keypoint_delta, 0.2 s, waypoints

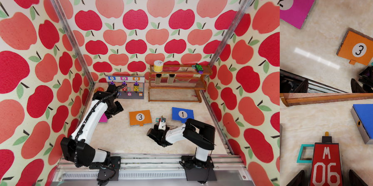R 173 875 391, 19 51 84, 98 -1 -21, 70. L -162 676 387, 6 98 20, 85 -15 50, 65. Camera 889, 0 77 64, 100 0 0

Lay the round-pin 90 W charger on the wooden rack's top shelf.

R499499502496499502504501498 L500500500504499502496501498
